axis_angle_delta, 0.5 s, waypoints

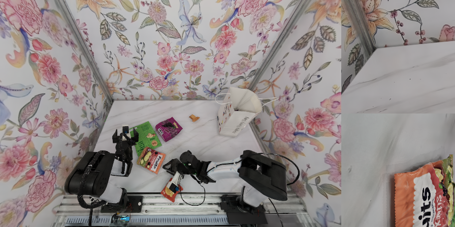R 160 81 43, 15 82 -55, 22 52 83, 40. L 360 333 132, 96 27 -7, 25 -94 -23, 94. Camera -61 59 799, 64 0 -77, 0 -100 0

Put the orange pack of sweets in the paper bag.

right position: 0.6 0.7 -2.3; rotation: 0.75 -0.52 -0.40 1.5; gripper: 4.0
left position: 0.0 0.0 0.0; rotation: -0.70 -0.67 -0.25 0.1
